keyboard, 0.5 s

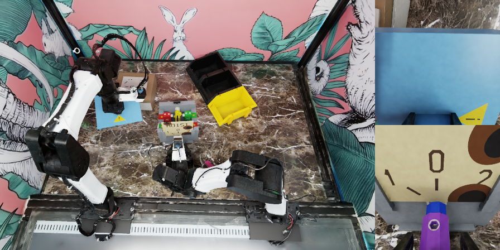R -35 811 334, -6 34 94, 100 0 6, 44. L -262 687 437, -5 99 11, 23 12 -97, 34. Camera 875, 0 88 47, 100 0 0

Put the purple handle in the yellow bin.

R> x44 L> a45 f19 s24 k2 q2 x34
